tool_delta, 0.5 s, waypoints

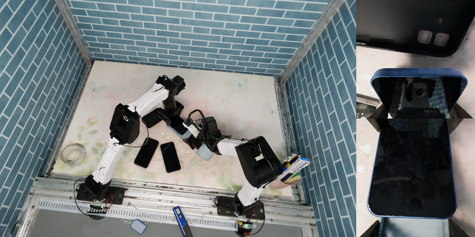R 80 975 442, -55 71 44, 63 0 78, 75. L -3 939 514, 16 98 -15, 67 1 75, 71. Camera 988, 2 88 48, 100 -2 0

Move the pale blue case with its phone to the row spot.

R500506505497498503496 L495500507501499500490
